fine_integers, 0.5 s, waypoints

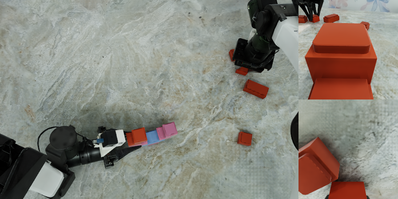R 463 -290 23, -1 -1 -100, -37 -93 1, 30. L 253 37 46, 21 -96 -21, -98 -22 2, 31. Camera 152 2 742, 29 -1 -96, -4 -100 0
46273,-29033,2318,30772,-5840,-153,3040,25314,3737,4553,15450,-12154,12346,3080

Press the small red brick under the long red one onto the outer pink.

42589,-24874,8946,31032,-4114,-192,0,25313,3737,4552,15447,-12155,12344,0
